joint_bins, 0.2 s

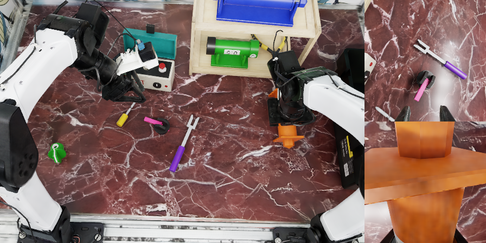R joints 16 97 60 -47 13 13, 309 -257 45, 15 -21 -97, 1 -98 21, 46. L joints -12 103 85 -67 40 58, 316 124 156, -10 -64 -76, -94 -18 28, 33. Camera -49 19 822, 41 0 -91, 2 -100 1

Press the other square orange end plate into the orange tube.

127 130 126 122 129 129 1 133 135 124 129 130 166 91
